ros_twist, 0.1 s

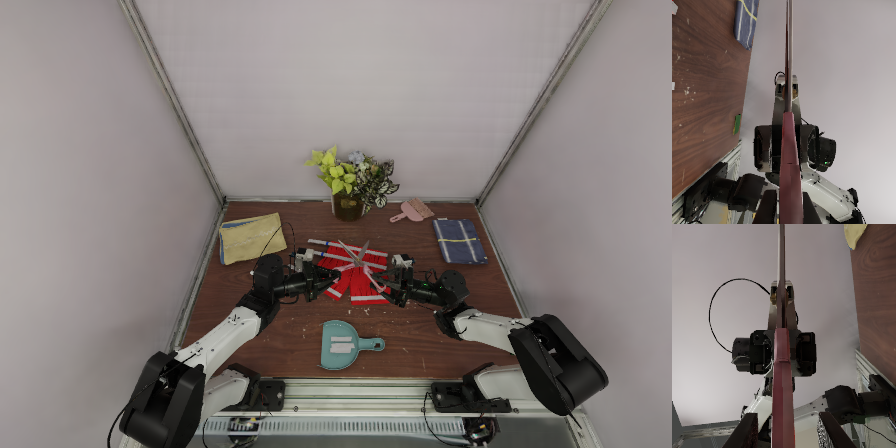R 249 -46 217, 23 97 3, -19 7 -98, 33. L 258 65 227, 30 -94 -14, 18 -9 98, 9. Camera -98 64 895, 63 0 -78, 0 -100 0

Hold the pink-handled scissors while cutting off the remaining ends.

right_twist: {linear: {x: 0.002, y: 0.000, z: -0.008}, angular: {x: -0.04, y: 0.01, z: -0.02}}
right_gripper: {position: 0.026}
left_twist: {linear: {x: 0.000, y: 0.000, z: 0.000}, angular: {x: 0.00, y: 0.00, z: 0.00}}
left_gripper: {position: 0.000}
